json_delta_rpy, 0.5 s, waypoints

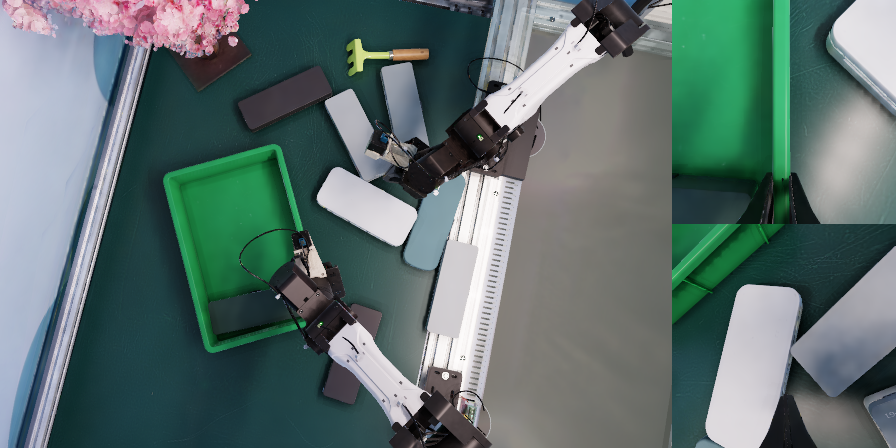R 195 -143 76, 57 20 -80, -8 -95 -29, 0. L 308 68 62, 24 -40 -88, -88 -48 -1, 13. Camera 250 88 1191, 3 -10 -99, -98 -22 0

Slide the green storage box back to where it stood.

{"left": {"position": {"x": 43.7, "y": 27.3, "z": -5.7}, "rotation": {"roll": -0.1, "pitch": 1.4, "yaw": -18.7}, "grip": 0.00}}
